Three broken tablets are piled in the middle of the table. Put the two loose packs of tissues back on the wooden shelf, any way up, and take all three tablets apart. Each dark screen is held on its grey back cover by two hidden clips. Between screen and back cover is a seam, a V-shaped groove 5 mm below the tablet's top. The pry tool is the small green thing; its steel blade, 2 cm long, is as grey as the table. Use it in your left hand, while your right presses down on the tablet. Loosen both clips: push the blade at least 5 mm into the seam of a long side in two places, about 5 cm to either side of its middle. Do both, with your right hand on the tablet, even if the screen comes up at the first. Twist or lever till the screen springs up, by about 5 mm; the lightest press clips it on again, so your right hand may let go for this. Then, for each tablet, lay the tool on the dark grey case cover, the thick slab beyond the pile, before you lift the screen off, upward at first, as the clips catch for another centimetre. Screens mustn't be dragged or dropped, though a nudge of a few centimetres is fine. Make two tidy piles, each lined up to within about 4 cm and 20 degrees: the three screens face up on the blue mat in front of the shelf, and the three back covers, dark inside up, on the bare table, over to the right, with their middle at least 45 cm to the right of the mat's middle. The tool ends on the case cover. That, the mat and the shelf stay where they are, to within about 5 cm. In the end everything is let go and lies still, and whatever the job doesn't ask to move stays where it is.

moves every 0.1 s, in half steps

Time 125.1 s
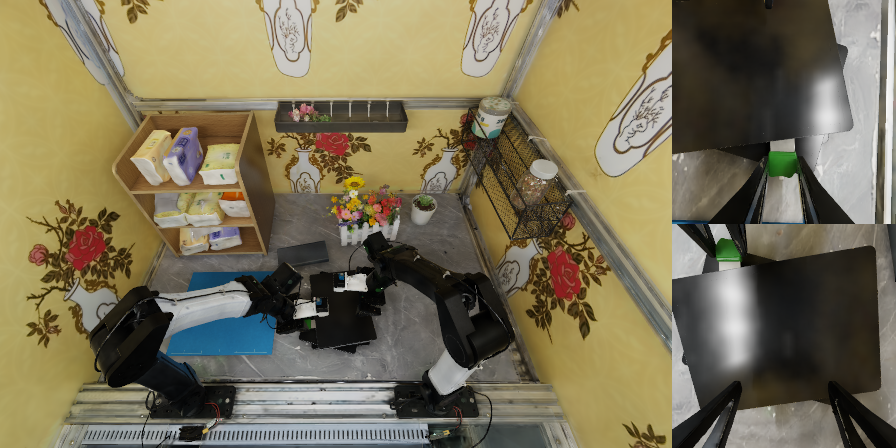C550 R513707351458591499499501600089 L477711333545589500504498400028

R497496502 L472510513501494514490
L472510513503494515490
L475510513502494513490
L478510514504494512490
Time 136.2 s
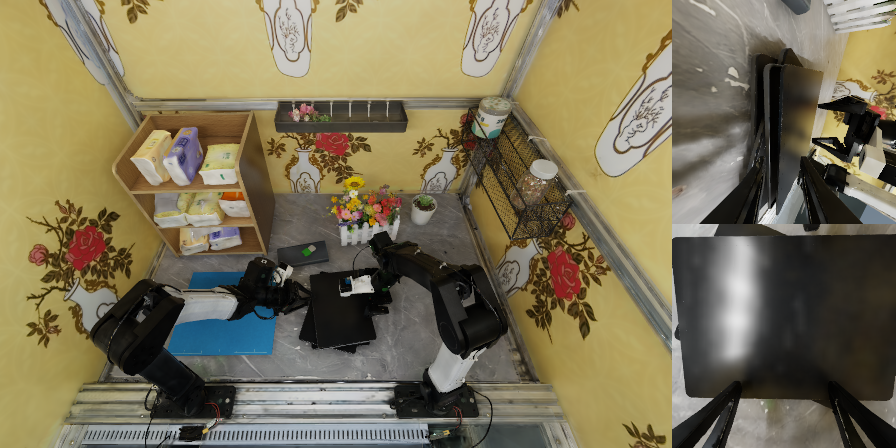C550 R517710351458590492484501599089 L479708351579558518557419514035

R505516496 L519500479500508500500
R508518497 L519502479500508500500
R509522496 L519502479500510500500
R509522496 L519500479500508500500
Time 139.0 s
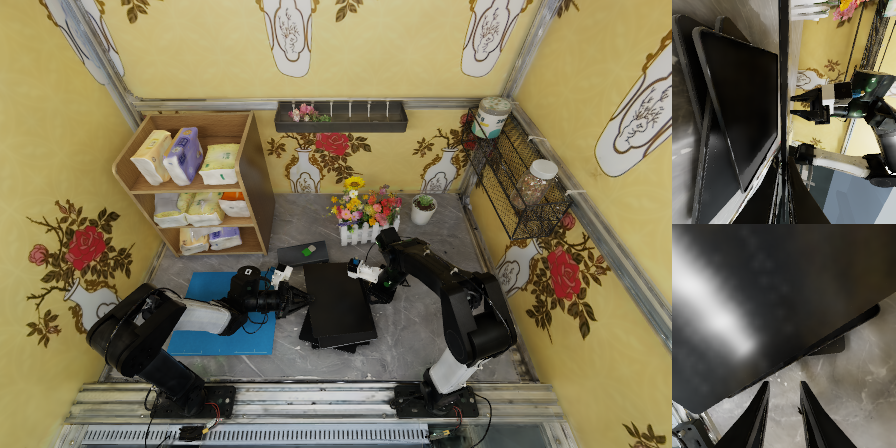C550 R525707352468595498544517588030 L481696346594530516529405508007

R505482504496540491500 L496486491506506498494
R506482505495548489500 L498488494506506498494
R506482505492550489500 L499486496506504498494
R506480508493552488500 L500484497508504497494
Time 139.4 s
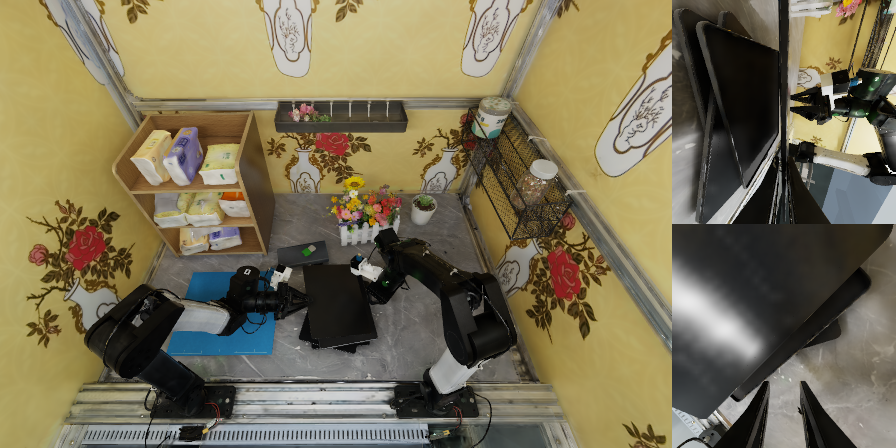C550 R526707351472596498562520576030 L481697345594531514530405508007

R507478510493554488500 L500484497508504497494
R505476514495554489500 L500484500506502495494
R505478514495556489500 L500490500
R505480514493556488500 L500494500
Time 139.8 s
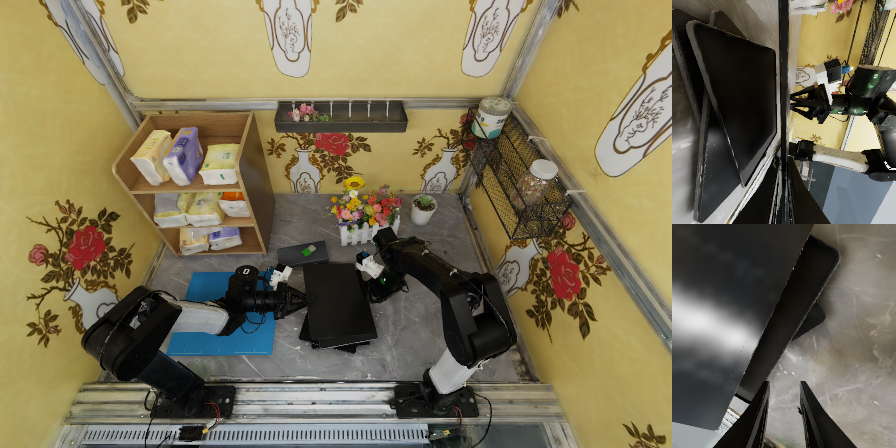C550 R527706351477597498580520557030 L481696345595529514529404506007

R507482512493554488500 L500496500
R507482512492554486500 L501494502
R508486511491554487500 L501494502
R507488510489554485500 L501496502
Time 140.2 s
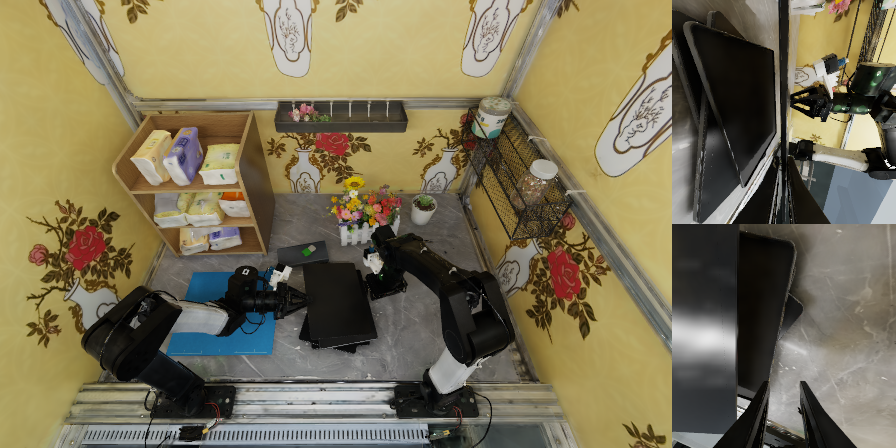C550 R529705352482598497593518534030 L481695345595528514528404505007

R507490510489554485500
R504490509495540489500
R503490508500526493500
R500488507504514495500
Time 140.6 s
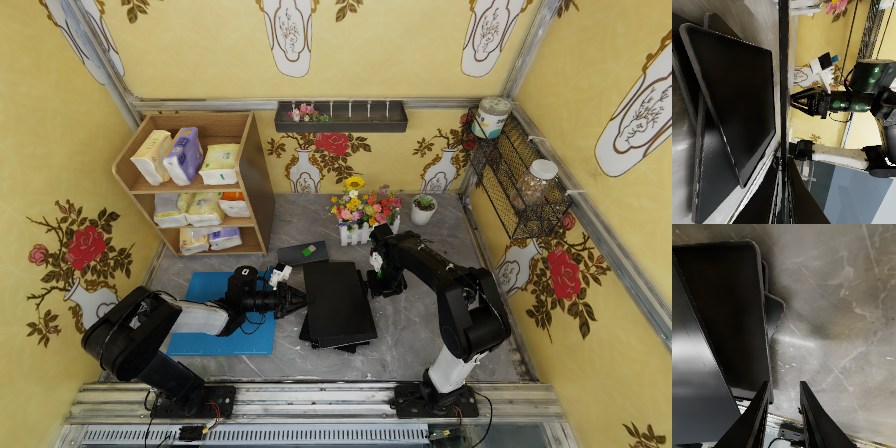C550 R529705352486599495598515515030 L481695345595528514528404505007

R499488508504508495500
R498488507505504496500
R499488508505502496500
R499490508
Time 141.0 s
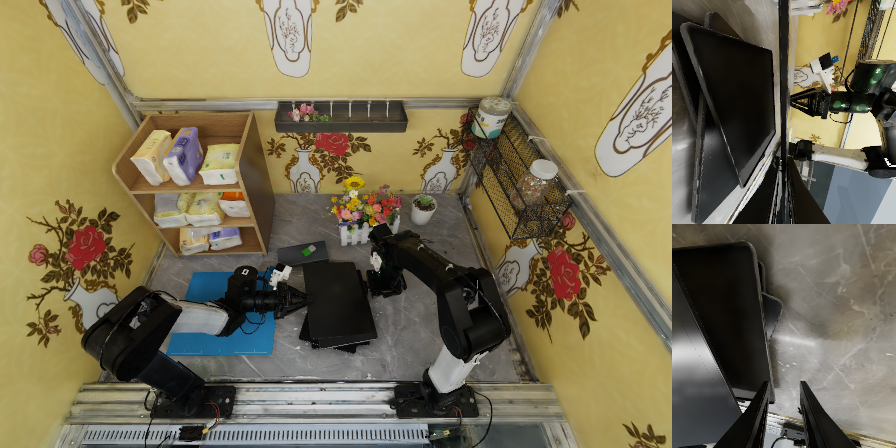C550 R529705352487599495598514513030 L481695345595528514527404505007

R499490508
R498494504
R498496501
hold
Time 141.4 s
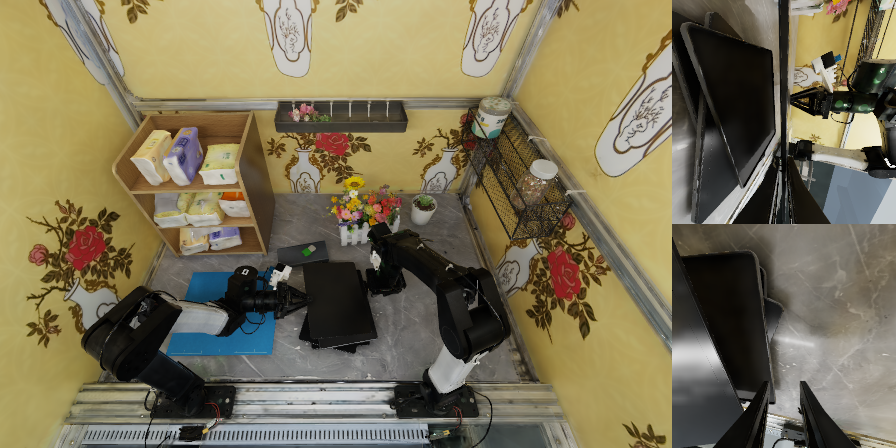C550 R529704353487599496598513513030 L481695345595528514527404505007

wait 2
L470496500500496503494
L442492498499492506494
L429490498499492506494
R484508499 L424492491498494507494
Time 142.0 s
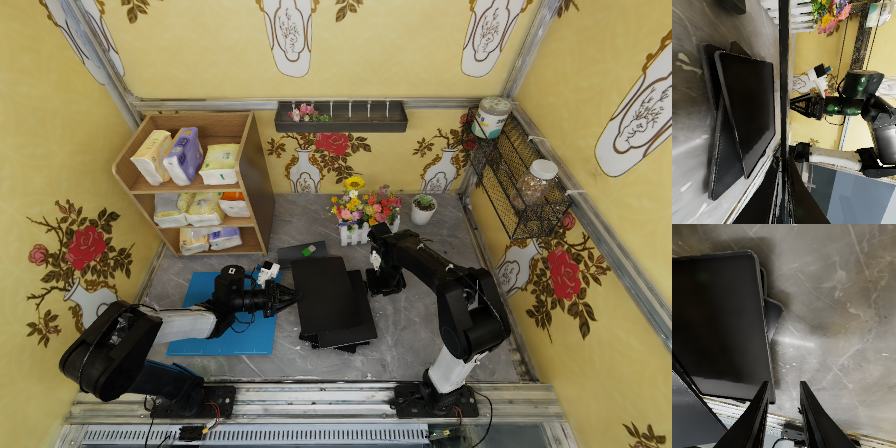C550 R529704353488599497598513513030 L472691347594528521527404505007

R469520498501496502500 L424502484494496509494
R463526497 L429510478492498509494
R467534499 L427512474489498508494
R474544499 L423514472489500508494
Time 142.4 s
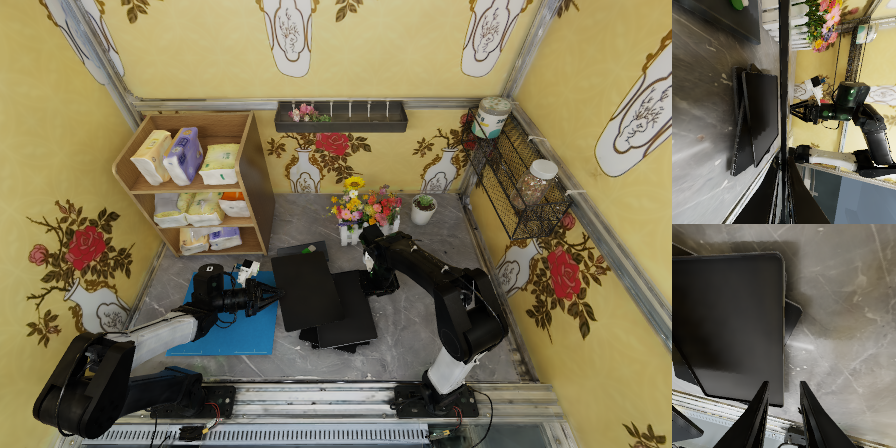C550 R524704353487599499598513517030 L460689347591530529530405506007

R480550497496502498500 L430514472488500507494
R489552495 L430514469488502507494
R496548498 L429510468488504504494
R500542497 L437504472491504502494
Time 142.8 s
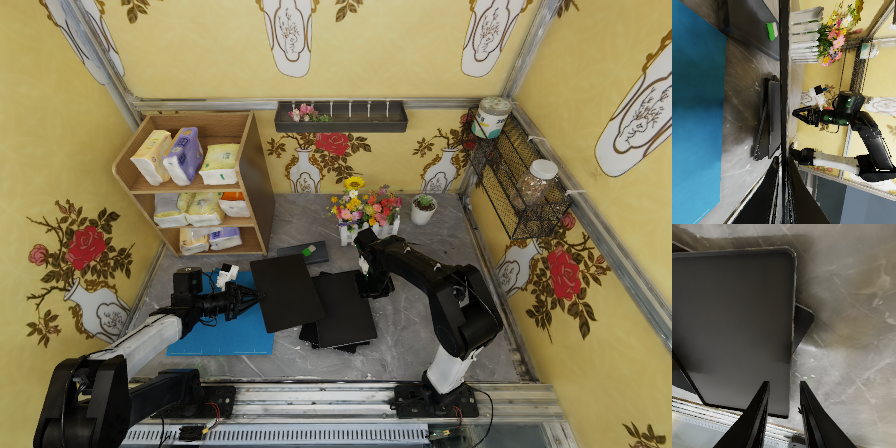C550 R521708353487599499598513516030 L445691347587536535534407511007

R502544496 L436502470492506499494
R502546496 L438504463492508496494
R502544496 L444504464490508493494
R502538493 L446504460491506492494
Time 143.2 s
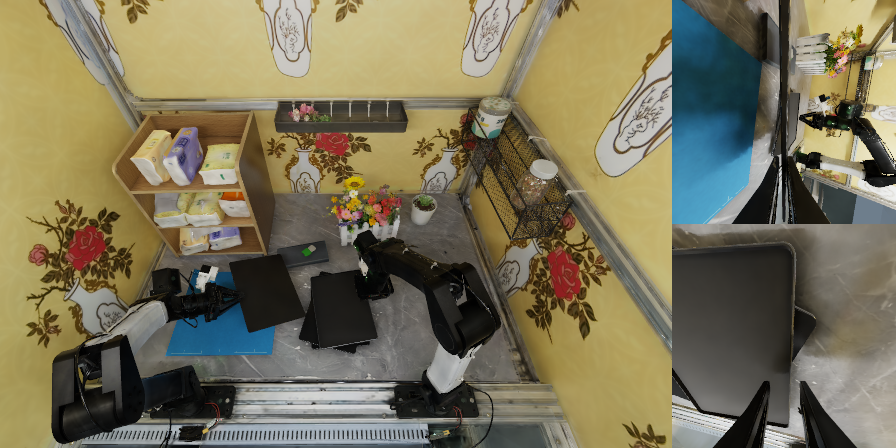C550 R521711353487599499598513516030 L431694348582541539540409513007

R502532493 L446502457492506489494
R502528493 L453496460494506485494
R502526493 L453492463493504483494
R504526492 L453490463493504483494
